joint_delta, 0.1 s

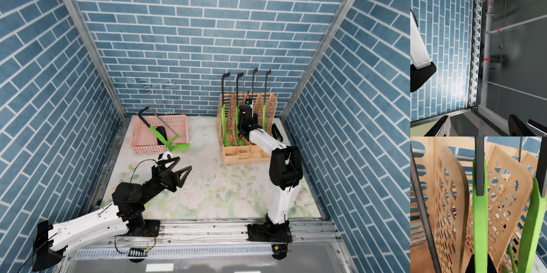R joints 17 115 90 -1 42 -2, 567 -250 211, 83 -44 -34, -34 -88 32, 8. L joints -59 30 19 44 3 -111, 124 90 389, 40 -74 54, 4 61 79, 59. Camera -148 34 882, 63 -2 -78, 3 -100 5

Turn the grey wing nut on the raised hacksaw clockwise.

R500506489490526499520 L496498490502496493501
